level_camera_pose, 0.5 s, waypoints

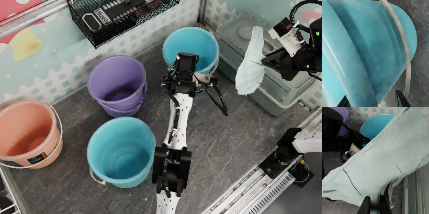R 309 583 513, -57 62 54, 68 -1 73, 9. L 98 807 644, 13 62 77, -12 78 -61, 42. Camera 962, 0 86 52, 100 0 0
R577646378443562554568499573009 L524702411513562577488578439042

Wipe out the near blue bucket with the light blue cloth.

R577646378443562554568499573000 L525700411513561578489580440042
